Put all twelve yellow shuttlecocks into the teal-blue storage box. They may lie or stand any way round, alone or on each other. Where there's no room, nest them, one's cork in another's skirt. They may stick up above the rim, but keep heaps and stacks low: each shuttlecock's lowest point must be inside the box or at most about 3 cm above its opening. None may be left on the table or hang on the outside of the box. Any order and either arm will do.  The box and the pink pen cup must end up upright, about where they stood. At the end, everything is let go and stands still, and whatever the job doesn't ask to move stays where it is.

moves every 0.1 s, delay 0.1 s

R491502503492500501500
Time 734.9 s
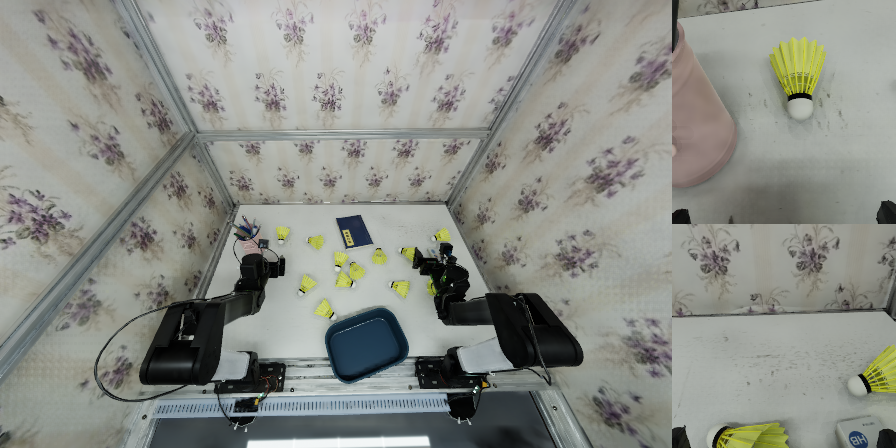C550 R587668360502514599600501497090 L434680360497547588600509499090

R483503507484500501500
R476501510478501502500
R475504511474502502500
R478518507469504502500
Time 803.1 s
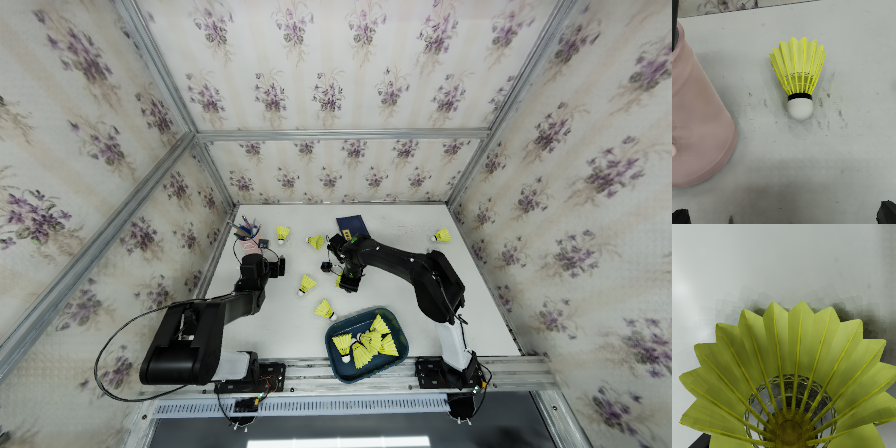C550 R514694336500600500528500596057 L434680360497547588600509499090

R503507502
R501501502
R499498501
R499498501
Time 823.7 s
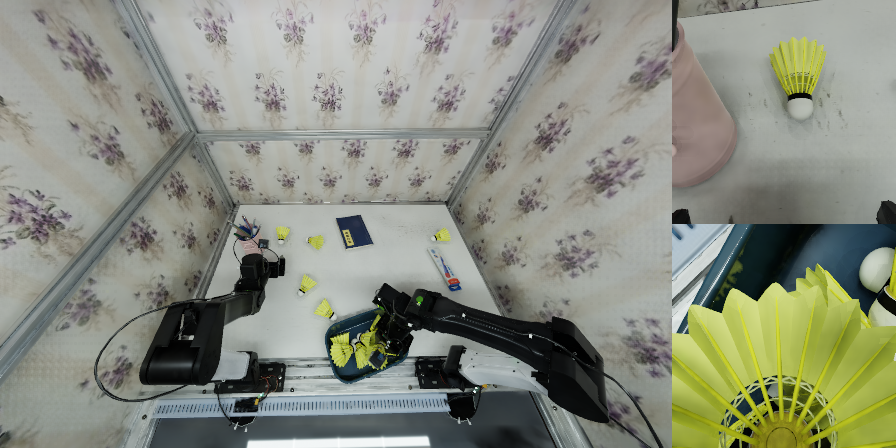C550 R533686281469592476427493568025 L434680360497547588600509499090

hold
R499499500501500500519
R500499500501500500519
R500499501501500500514
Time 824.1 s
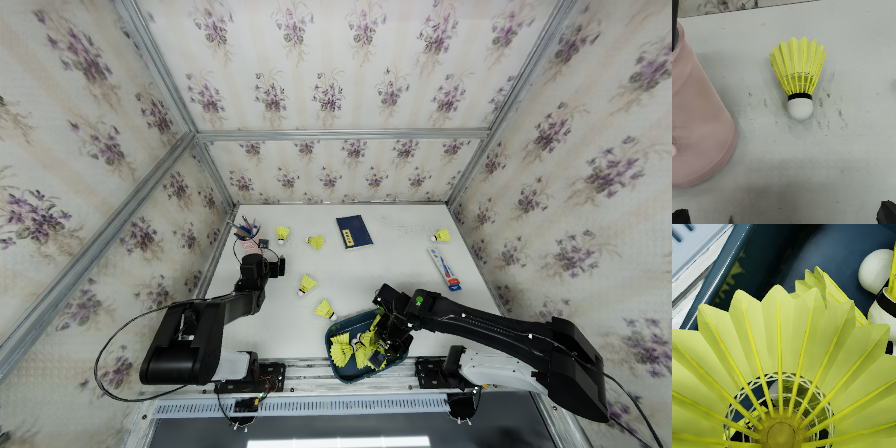C550 R533686281469592476427493568036 L434680360497547588600509499090

R500499502
hold
hold
R506483506501502499500
R511468511502503498500
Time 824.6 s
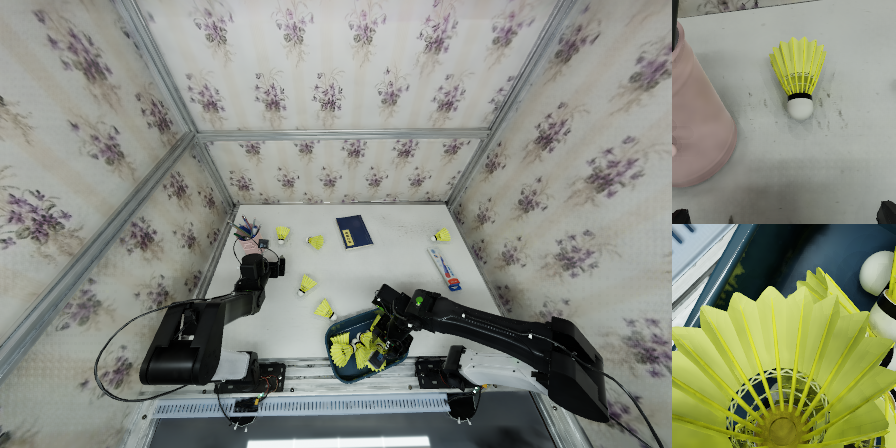C550 R533686281469592476427493568043 L434680360497547588600509499090

R518461519502505497524
R526466521502506495524
R535480522501506492513
R538488522500505491500
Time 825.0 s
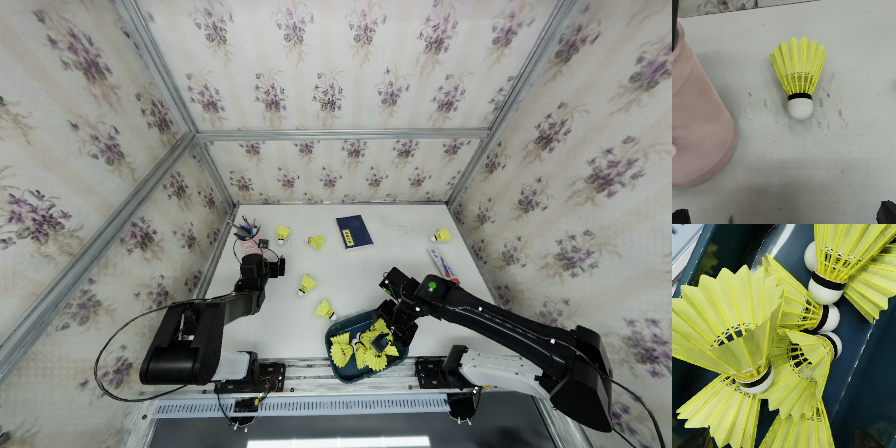C550 R535674289465592482433489574067 L434680360497547588600509499090

R538493525500504492500
R536496528501504493500
R535501529501503493475
R534503529501502493475
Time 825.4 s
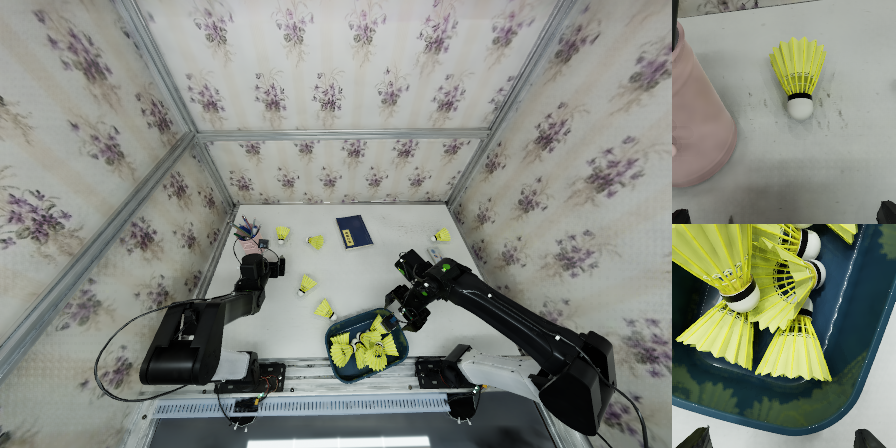C550 R545670299467594487442491581062 L434680360497547588600509499090

R533503529501502493487
R532503530501502494500
R532504530501503494500
R532504530501503494500
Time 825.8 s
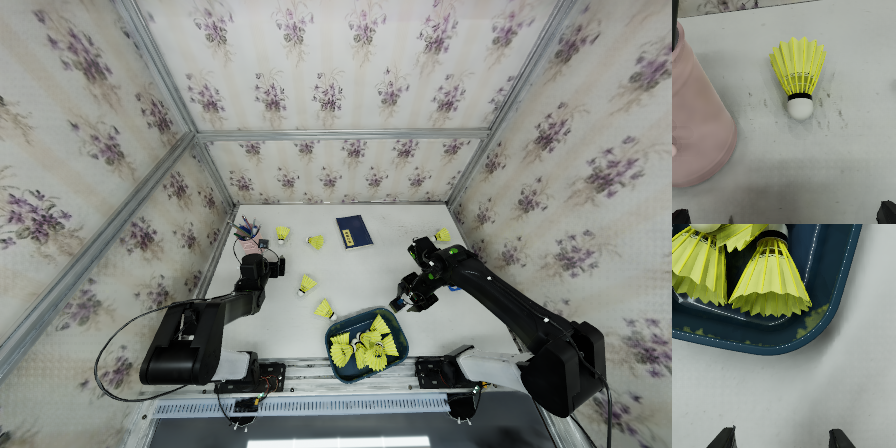C550 R554671310470595491448492585043 L434680360497547588600509499090

R531504530501503494500
R531503531502504495500
R531503532502504495500
R531504533502504495500
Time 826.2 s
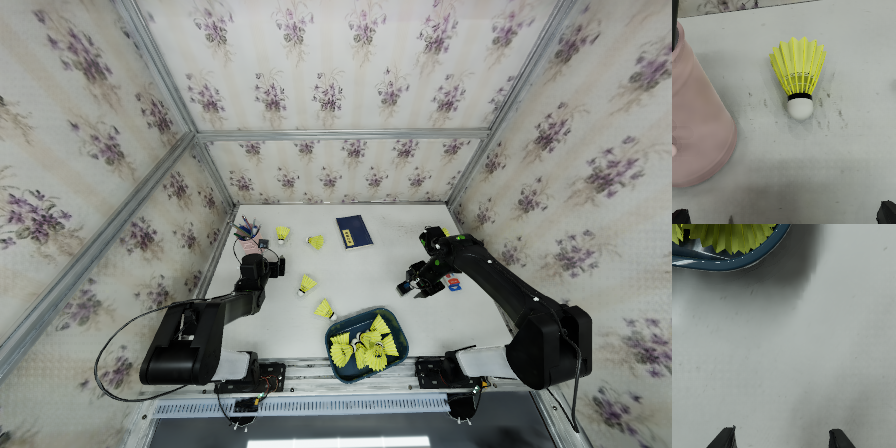C550 R563671321473596495455492589043 L434680360497547588600509499090

R530504534502504495500
R530504534502505495500
R531504533502505495500
R531504533502505496500
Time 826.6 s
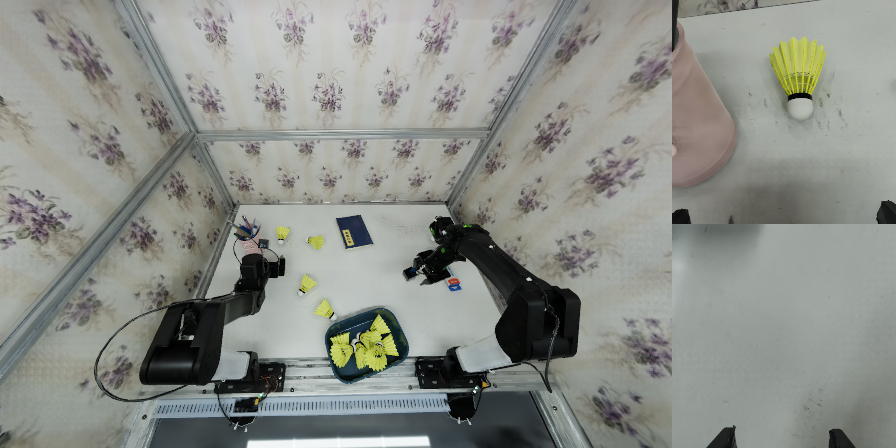C550 R572672333475597500463491592043 L434680360497547588600509499090

R531504533502506496500
R531505534501506496500
R530505534501506496500
R531505534501506496500
